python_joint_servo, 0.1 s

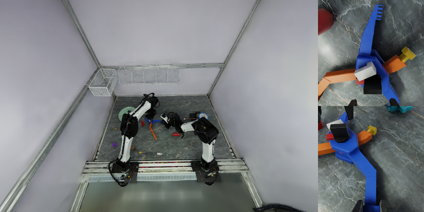R joints 32 114 50 30 -23 -13, 373 8 35, 45 74 -50, 85 -52 -1, 18. L joints -27 127 113 -75 -1 -93, 386 110 79, -1 0 -100, 91 -41 -1, 30. Camera -108 38 889, 62 0 -78, -2 -100 -1
right.servo_j([0.557, 1.989, 0.876, 0.531, -0.403, -0.235])
right.gripper.move(0.018)
left.servo_j([-0.473, 2.215, 1.970, -1.309, -0.012, -1.627])
left.gripper.move(0.030)

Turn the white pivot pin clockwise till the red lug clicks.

right.gripper.move(0.000)
left.servo_j([-0.483, 2.211, 1.998, -1.338, -0.016, -1.637])
left.gripper.move(0.029)
